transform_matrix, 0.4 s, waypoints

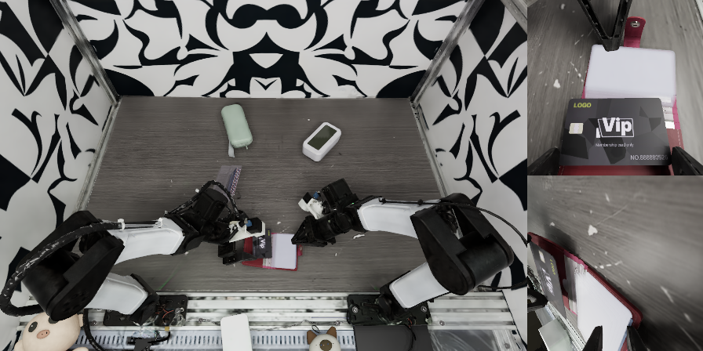R 179 -87 21, -12 69 -72, 9 -71 -70, 18. L 170 43 37, 2 -74 -67, -100 -3 0, 84. Camera -93 18 839, 51 -1 -86, 0 -100 1
right matrix: 0.989 0.095 -0.115 0.179 0.148 -0.709 0.689 -0.087 -0.016 -0.699 -0.715 0.021; gripper: 0.018
left matrix: 0.017 -1.000 0.019 0.170 -0.667 -0.025 -0.745 0.043 0.745 0.000 -0.667 0.037; gripper: 0.084

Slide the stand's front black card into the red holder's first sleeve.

right matrix: 0.988 0.075 -0.136 0.174 0.147 -0.727 0.671 -0.088 -0.048 -0.683 -0.729 0.011
left matrix: 0.022 -1.000 0.016 0.170 -0.672 -0.027 -0.740 0.042 0.741 0.006 -0.672 0.033; gripper: 0.080
